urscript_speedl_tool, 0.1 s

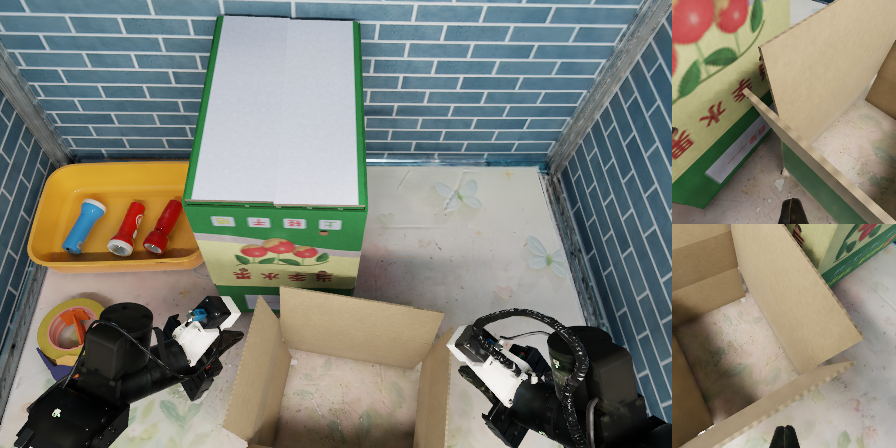R 196 648 175, -48 72 50, 62 -12 77, 0. L -118 719 243, 69 51 51, 59 1 -81, 0. Camera 963, 3 85 52, 100 -4 0

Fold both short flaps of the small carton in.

speedl(in_tool([-0.165, 0.075, 0.112, -0.20, 0.06, 0.60]), a=5) # right
rq_move(255) # right
speedl(in_tool([-0.021, 0.001, 0.009, 0.00, -0.13, -0.05]), a=5) # left
rq_move(255) # left
